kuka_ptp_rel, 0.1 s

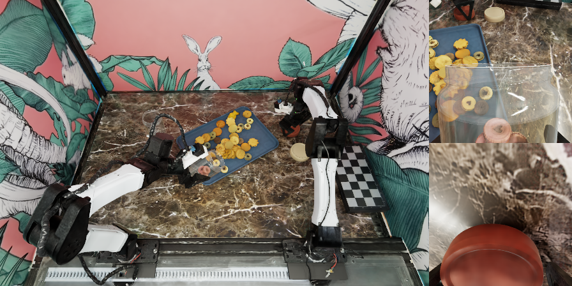R joints -2 151 140 -78 0 -43, 505 -328 14, -1 0 -100, 65 -76 0, 93. L joints -26 77 37 -3 37 30, 250 58 129, 22 -81 -54, -96 -27 1, 82. Camera -139 8 871, 55 1 -83, 0 -100 -2

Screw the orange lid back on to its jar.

R: PTP_REL {A1 -0.02, A2 0.10, A3 0.20, A4 -0.11, A5 0.00, A6 0.00}
R: GRIP(93.0)
L: GRIP(41.3)
